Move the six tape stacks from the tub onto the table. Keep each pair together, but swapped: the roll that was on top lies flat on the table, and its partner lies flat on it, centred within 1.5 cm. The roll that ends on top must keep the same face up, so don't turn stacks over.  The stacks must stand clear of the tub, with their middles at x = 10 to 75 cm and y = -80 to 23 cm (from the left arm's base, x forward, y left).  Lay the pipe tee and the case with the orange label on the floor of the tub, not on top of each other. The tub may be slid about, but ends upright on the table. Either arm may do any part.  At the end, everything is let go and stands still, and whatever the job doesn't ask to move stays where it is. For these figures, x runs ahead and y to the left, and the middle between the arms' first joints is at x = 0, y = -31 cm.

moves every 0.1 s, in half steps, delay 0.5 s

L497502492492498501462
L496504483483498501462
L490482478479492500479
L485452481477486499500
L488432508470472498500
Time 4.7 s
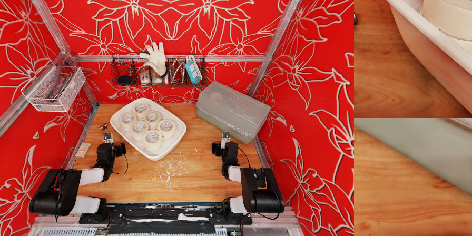C550 R569703379511542590599489493088 L409704378484543589598500518088

L493436523457462497500
L505448539447458494500
L508460539443454490500
L511478545444454488500
L517490547447454485500
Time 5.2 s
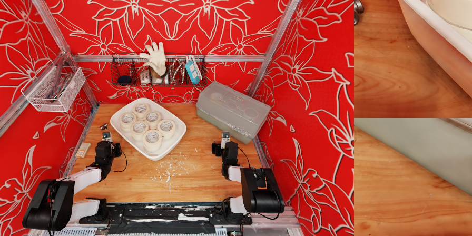C550 R569703379511542590599489493088 L408700376481551584598502521051

L520510550454460483500
L520522550461466484500
L514518539475478492500
L511506536487488497500
L507500514493494499500
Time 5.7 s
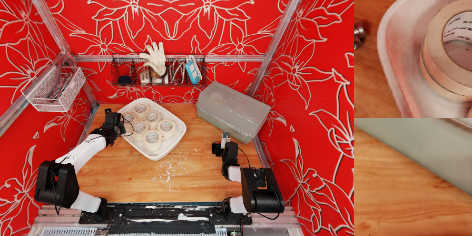C550 R569703379511542590599489493088 L413684393471569566592500540051

L503494505
L501496496
L501498496
L501496498
L503496500
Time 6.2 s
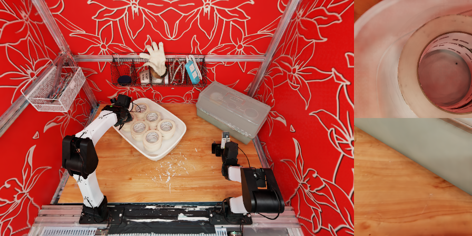C550 R569703379511542590599489493088 L417685407468581550585501553051

hold
hold
hold
hold
hold
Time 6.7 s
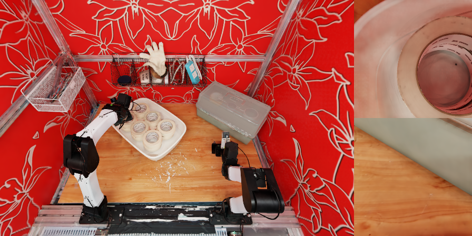C550 R569703379511542590599489493088 L417685407468581549584501554051

hold
hold
hold
hold
L491500511504504501505
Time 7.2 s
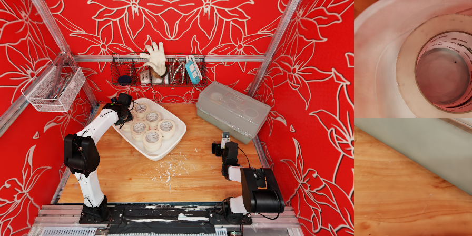C550 R569703379511542590599489493088 L417685407468582548584502554051

L483500522506510500505
L451508532508510499500
L420520537508510499500
L394538533507506501500
L391548530506504502500
L431560522504502501500
L464574514503502500500
L490572502498502499500
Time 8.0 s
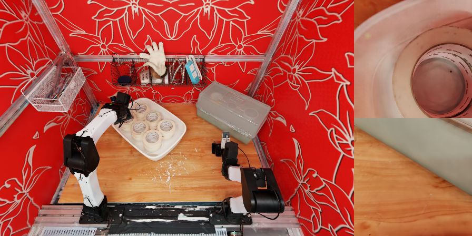C550 R569703379511543590599489493088 L414684410469580551585500552055

L501560496497504497500
L501534496497504497500
L501520493
L501516496
L502516494
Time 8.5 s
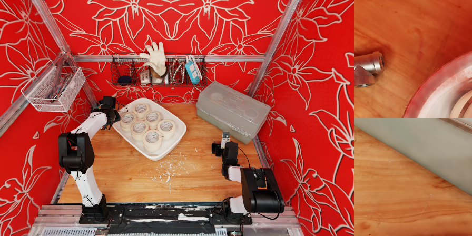C550 R569703379511543590599489493088 L396695412465579550583501556055

L501512496
L501510496
L501510496
L501510496
L503506497498504499460
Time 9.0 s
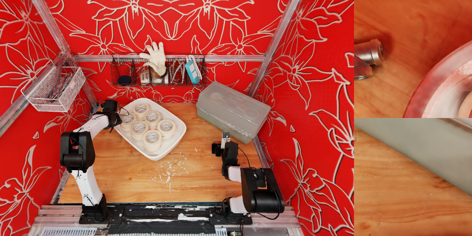C550 R569703379511543590599489493088 L396699412465580548583502556055

L502500501500504500460
L499496502503500500463
L499496502503498500484
L500494497503496500492
L501494490503494500492
L504496474502488501492
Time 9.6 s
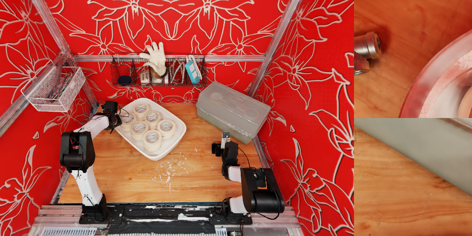C550 R569703379511543590599489493088 L397701411467581548583502555027

L506498457499482502492
L511498435497476503492
L516498415495472503492
L521498406495468503492
L522498405493466502492
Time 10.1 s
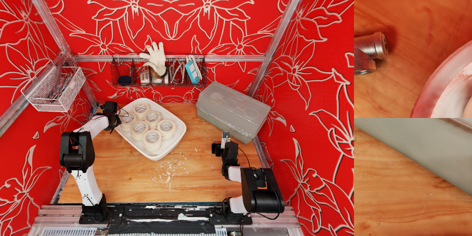C550 R569703379511543590599489493088 L396701410465581548581501558009

L523498406492466503492
L522498405492466503492
L519498402492466503492
L516498400492466503492
L514498398492466503492
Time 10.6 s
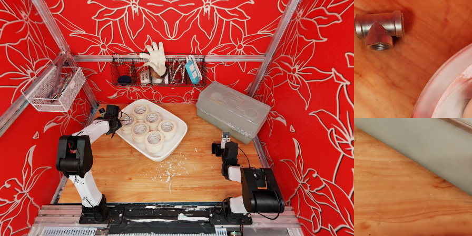C550 R569703379511543590599489493088 L398701403461579547575499566009

L514498398492466503492
L513498400490466505492
L512498401490468505492
L510498410490472505492
L506498417490476505492
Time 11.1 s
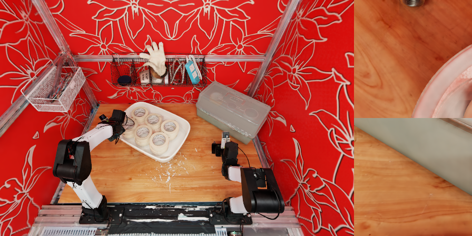C550 R569703379511543590599489493088 L403701391455579541565498576009

L503498433490482505492
L502498446492486503492
L498498456492490503492
L498496463492494503492
L498496466492494503492
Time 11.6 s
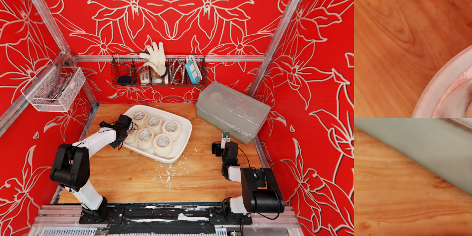C550 R569703379511543590599489493088 L407701380450580535555498583009

L498496466492494503492
L498496466492494503540
L498496466492496503540
L495494466490496505536
L491488468490496505509
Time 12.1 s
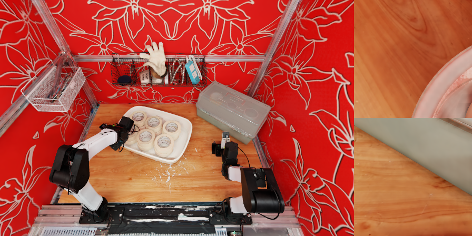C550 R569703379511543590599489493088 L409701377449580533552498585009

L491474471490498505505
L491462471488500505500
L503434479490508502500
L515410489493514499500
L549408498497536495500
L578422499497556492500
